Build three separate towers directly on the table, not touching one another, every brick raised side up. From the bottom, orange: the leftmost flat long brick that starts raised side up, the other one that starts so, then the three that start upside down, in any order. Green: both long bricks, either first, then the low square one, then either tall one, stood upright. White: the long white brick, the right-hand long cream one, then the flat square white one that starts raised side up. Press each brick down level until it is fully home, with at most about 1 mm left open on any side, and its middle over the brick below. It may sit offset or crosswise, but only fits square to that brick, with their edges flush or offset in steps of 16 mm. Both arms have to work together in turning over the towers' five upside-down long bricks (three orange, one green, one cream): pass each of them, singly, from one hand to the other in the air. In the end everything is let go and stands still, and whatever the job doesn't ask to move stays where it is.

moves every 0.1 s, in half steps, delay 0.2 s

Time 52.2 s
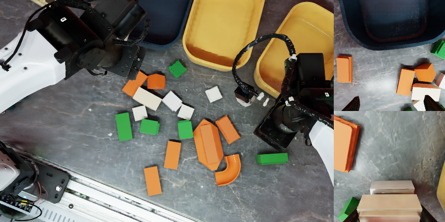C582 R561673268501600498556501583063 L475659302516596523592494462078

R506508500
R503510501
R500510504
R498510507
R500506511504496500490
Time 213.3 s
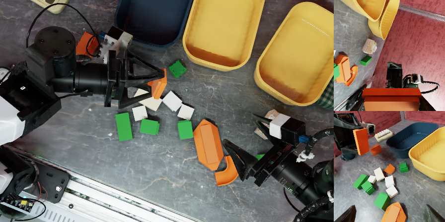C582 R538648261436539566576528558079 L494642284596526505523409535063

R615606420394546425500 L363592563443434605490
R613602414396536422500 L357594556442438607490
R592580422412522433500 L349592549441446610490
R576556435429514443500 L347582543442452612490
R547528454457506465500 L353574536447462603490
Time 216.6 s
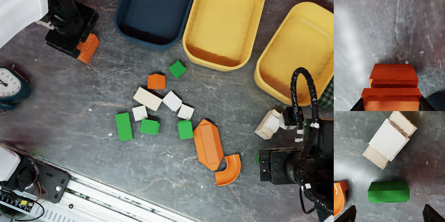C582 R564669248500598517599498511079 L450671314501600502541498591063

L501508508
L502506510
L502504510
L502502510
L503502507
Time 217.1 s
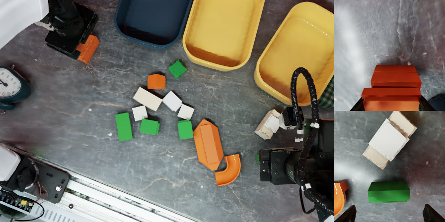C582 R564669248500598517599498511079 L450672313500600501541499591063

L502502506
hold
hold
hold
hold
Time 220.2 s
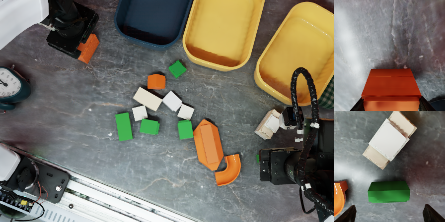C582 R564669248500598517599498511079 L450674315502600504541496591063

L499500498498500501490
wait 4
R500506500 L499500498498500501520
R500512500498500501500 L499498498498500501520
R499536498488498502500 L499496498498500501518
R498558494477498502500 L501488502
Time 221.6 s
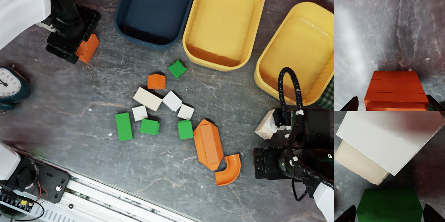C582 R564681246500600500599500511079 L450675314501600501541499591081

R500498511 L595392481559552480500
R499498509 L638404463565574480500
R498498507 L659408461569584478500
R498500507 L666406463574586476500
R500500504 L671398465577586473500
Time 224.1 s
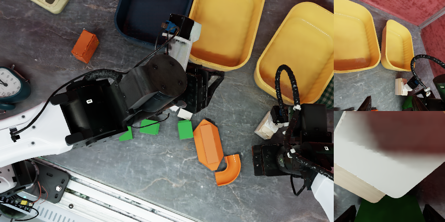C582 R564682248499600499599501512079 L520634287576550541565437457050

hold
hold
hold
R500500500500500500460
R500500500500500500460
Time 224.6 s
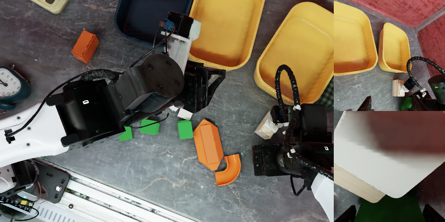C582 R564682248499600499599501512079 L520632287577548542564437456050

R500500500500500500460
R500500500500500500460
R500492500504500500460
R501484502509500501490
R499452503522502502490
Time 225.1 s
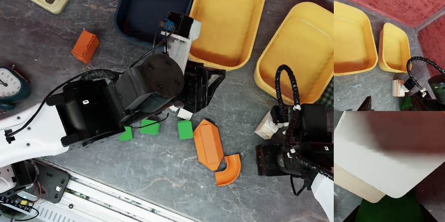C582 R564682248499600499599501512063 L520632287577548542564437456050

R498422505537502501490
R480400514542522514490
R465398520538540528490
R445404536526566552490
R430400557521586571490
R421396573516596586490
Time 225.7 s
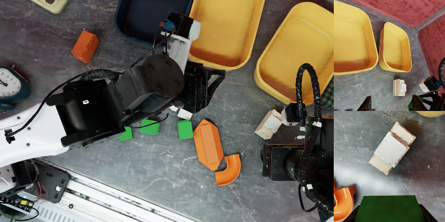C582 R563668251497598521600502506063 L520633287577549542564437456050

R416396577510598595490
R411404576500594603490
R411410581494590607490
R412420583484582609490 L503500492499502498500
R412422585478576611490 L507502485498504501500
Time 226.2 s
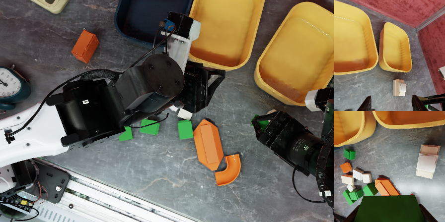C582 R551651262471587539579545458063 L520633287577549542564437456050

R420430577476562601490 L519502454498512501500
R430438569476552590490 L529502429500518500500
R454454547484536564490 L525502437500516500500
R472466532490524542490 L515502460500510500500
R484472519498512524490 L505502490
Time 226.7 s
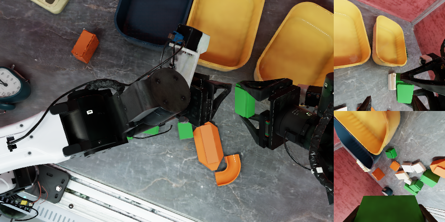C582 R536642276444567548512565425063 L524633279580549536560437452050

R490478512501506515490
R491482510504502509490 L500502504
R493484509505500507490 L498502507
R493484509506500504490 L498502507
R495484508506500504490 L500502504
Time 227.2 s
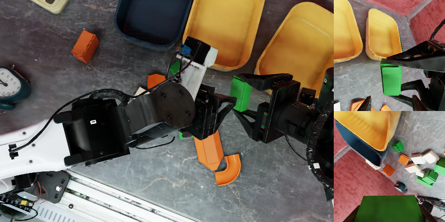C582 R534640278440563550498561421063 L525633275581549533559437449050

R495484508506500504490
R496488506
R497490503
R498494501
hold
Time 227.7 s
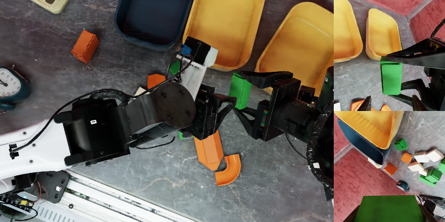C582 R534639279439561551496562422063 L525633275581549533559437449050

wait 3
L501498502497500499500
hold
L501496504496502501500
L502494506
L515500511497502499500
L525510516
L539524519
L549524522
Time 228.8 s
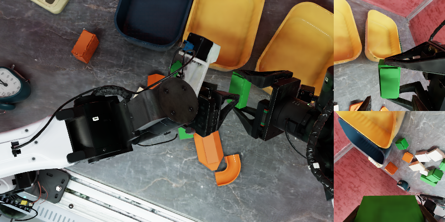C582 R534639279439560551496563422063 L526632276581549533558436450050

L539512517
L524502512
L510490509502500495500
L507486506502500495500
L505490507
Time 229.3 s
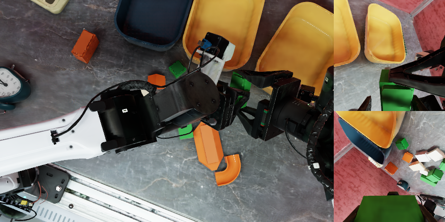C582 R534638279439560551496563422063 L533639279580551531560437451050

L504492505
L504492505
L504492505
L503494503
L501496502
hold
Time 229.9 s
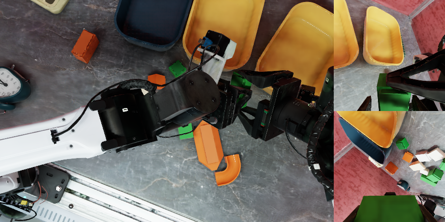C582 R534638279439560552496563423063 L533638279580550532559436451050

hold
hold
L500500500502500499460
L500500500500500500460
L498502501500500500468
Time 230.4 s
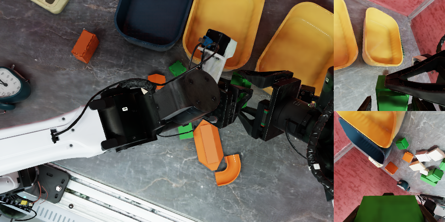C582 R534638279439560551496563422063 L534637280581549532559436450041

L498502501500500500469
R501502502500500500518 L498502501500500500469
R501502502500500500518
R501502502502500499516
hold
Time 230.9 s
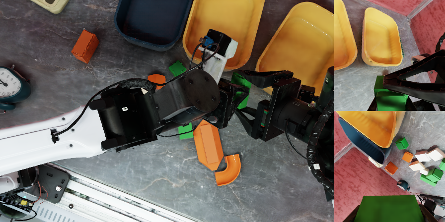C582 R534638279439560551496563422071 L534637280581549532558436450031

hold
L499504498
L497504499
L497504499
R506498493497500499500 L497504499
R510494486 L497504499
R527480470497498499500 L497504499
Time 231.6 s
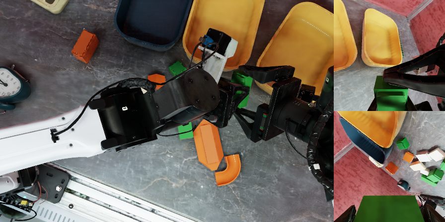C582 R534638279439559552496564423079 L534637280581549532558436450031

R541462457
R548458475521486492500 L499500498
R543460494544476486500 L501500497501500502490
R532482516568462472500 L495528474503512518490
R528498530587454459500 L490556450506522534490
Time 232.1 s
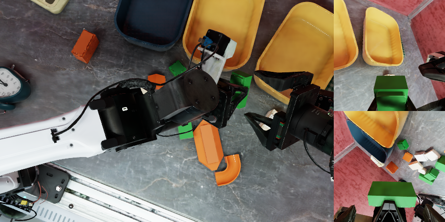C582 R540633275440558554500568427079 L534638280581549532559436450031

R527508531598450448500 L470596411513544562490
R527502532608450442500 L456628378519564583490
R530494527614452435500 L432638361521580595490
R529488521617454430500 L413630362522588598490
R528482513619458425471 L389610371522594597490
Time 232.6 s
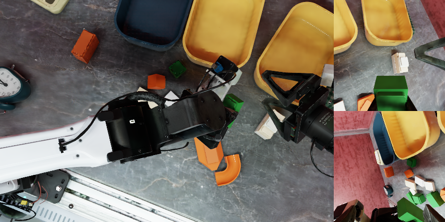C582 R546636279438545564534589470079 L530650268571568520561456434031

R526478505621460420471 L374594377519598595490
R523478493620464416483 L357576387515600595490
R523476487619466414500 L348562397511602592490
R519476478620470410500 L366546423508586576490
R517476472619472408500 L387534444504568562490
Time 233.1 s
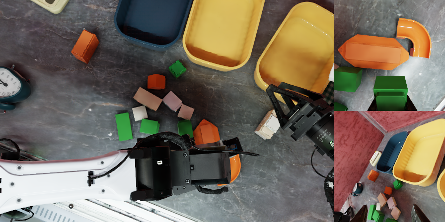C582 R552638281438528573569563535051 L513669243530595500527492404031

R511480462618476404500 L431536471502544540490
R509480456617480402500 L465544486501526521490
R504482449614484401500 L480548493501514513490
R501482446611488402500 L480552493500508511490
R499486453591492418500 L480538493500506511490
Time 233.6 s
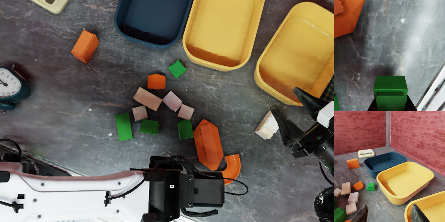C582 R556637274438512577576486563050 L500677235505600497495497400031

R498490462571494434500 L480526493500504511490
R500494478545498460500 L480514493500504511490
R502502489521500477500 L478510493501504513490
R504508494507500491500 L476510492501504513490
R505514496 L476510492501504513490
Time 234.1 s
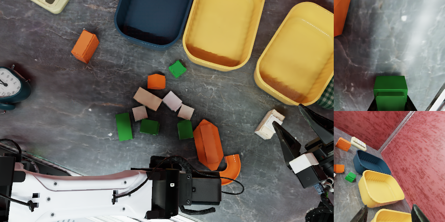C582 R555635267437501578556431546050 L500681235505600497493498400031

R505514496 L476510492501504513490
R506516498493502503500 L476510492501504513490
R506516498493502505500 L476510494501502513490
R504516499491502505500 L480506497500502511490
R502514499493500505500 L485502499501500508490
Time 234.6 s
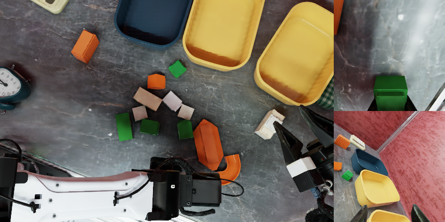C582 R555634267437500577551425542050 L500682234503600497492498400031

R501510502495500504500 L492500501
R503508501495500504500
hold
hold
hold
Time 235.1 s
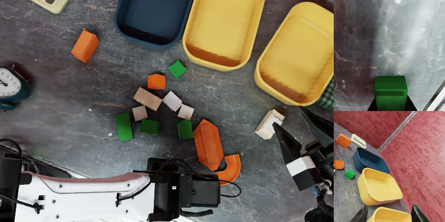C582 R556636267437502578552427544050 L497683234499600497492497400031

hold
L503498501499500498519
L503500501499500498519
L503498501499500498518
hold
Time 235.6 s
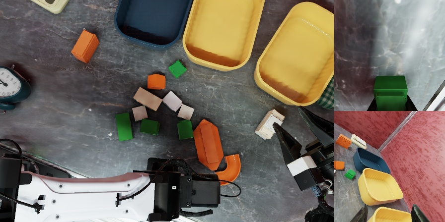C582 R556636267437502578553428544050 L497683234499600497492497400040

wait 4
L504490499499500496500
L504482499499500492500
L501452502500498483500
L498422505498498473500
L476408533500490472500
L456412559502482476500
L431444595503472486500
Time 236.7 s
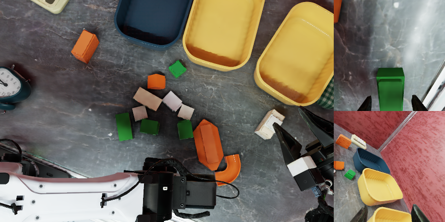C582 R556636267437501578553428544050 L497676234506600497492498400049

L414468612503468492500
L414496616504468494529
L418512612505470492529
L441520587505478492516
L463520561505486490500
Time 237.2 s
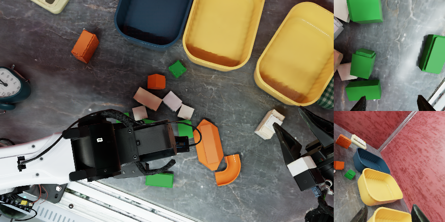C582 R556636267437501578553428544050 L483667254516599501514499401070

L489510532503496490500
L501502515503502490500
L507494508503502490500
L508494503502502493500
L506494504502500493500
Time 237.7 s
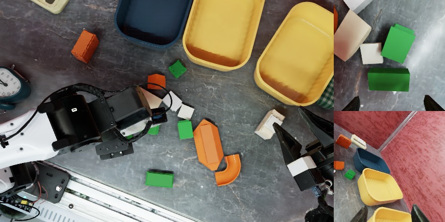C582 R556636267437501578553428544050 L475671264515599504523500403078

L506494504502500493500
L506494504502500493500
L503496503502498493500
hold
hold
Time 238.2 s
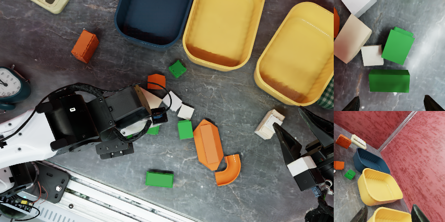C582 R556636267437501578553428544050 L475671264517598504521500402078

hold
hold
hold
hold
L499500503
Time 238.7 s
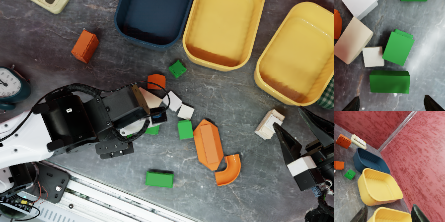C582 R556636267437501578553428544050 L476671264519598505522500402078

L500500504501500502500
L500506506500500504500
L501512508501500508500
L500534506494500517500
L500554504491500527500
L502558506489500528500
L507552506490502525500
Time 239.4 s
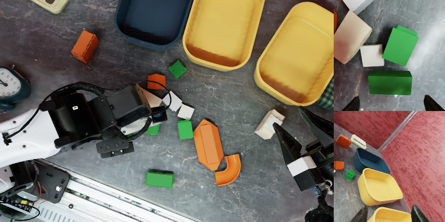C582 R556636267437501578553428544050 L475674264514599502522499403078

L510528509495502515500
L512512508498502507500
L509498507
L509496507
L507496506
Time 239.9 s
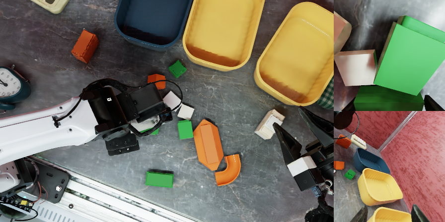C582 R556636267437501578553428544050 L474683264501600496523496403078

L507496506
L503498503
hold
L494502500
L494502500
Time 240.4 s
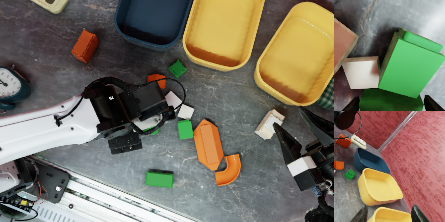C582 R556636267437501578553428544050 L476682265502600497522496403078

hold
hold
hold
hold
L500500500500498500460
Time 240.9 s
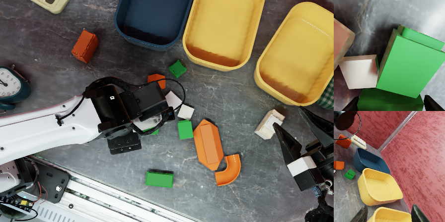C582 R556636267437501578553428544050 L476682265501600496522496402078

R498500501 L500500500500498500460
L500500500500500500460
L500500500500500500460
L500496500502500499460
L500494500
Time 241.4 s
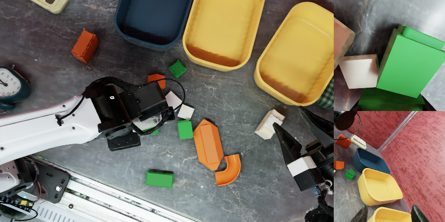C582 R556636267437501578553428544050 L476682265501600496522496403063

L497482499504500494490
L497472497508500486490
L499448496512498474490
L496434495515498466490
L516424492507486446490
L534420487496476429490
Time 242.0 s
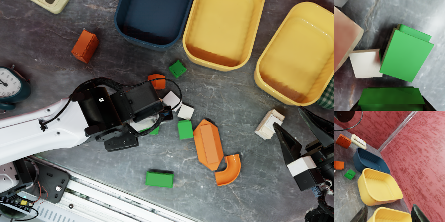C582 R556636267437501578553428544050 L475677265508600500522498402063

L557422481477468410490
L579418477462466395490
R496500500 L592416472453474387490
R489500498500496500500 L599406469450484384490
R448500492500482500500 L601392468452498384490
